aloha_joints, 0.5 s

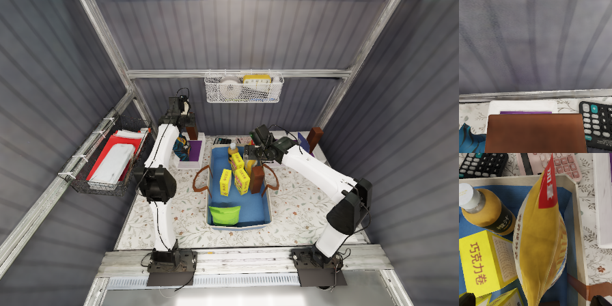R joints 35 104 99 -50 15 31, 411 -70 223, 60 11 -80, 2 -99 -12, 82. L joints -4 128 134 -42 -3 1, 619 275 279, 82 -1 -58, -2 -100 -2, 42. Camera -50 61 797, 63 -1 -77, -2 -100 -1
[-0.066, 2.228, 2.343, -0.725, -0.055, 0.009, 0.47, 0.603, 1.821, 1.730, -0.865, 0.269, 0.544, 0.92]

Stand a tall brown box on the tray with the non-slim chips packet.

[-0.069, 2.370, 2.396, -0.745, -0.055, 0.003, 0.39, 0.580, 1.877, 1.659, -0.738, 0.256, 0.507, 0.92]
